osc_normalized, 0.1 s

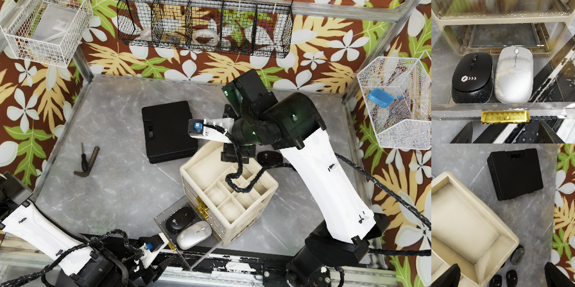R 254 -57 350, 37 36 -85, 91 2 41, 80. L 36 90 62, 60 -61 -53, -72 -70 -1, 65. Camera -91 -46 887, 52 2 -86, 9 -100 3

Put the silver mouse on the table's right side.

[0.000, 0.000, 0.000, 0.000, 0.000, 0.000, -0.67, 0.001, 0.017, 0.016, 0.009, 0.006, 0.024, -0.39]
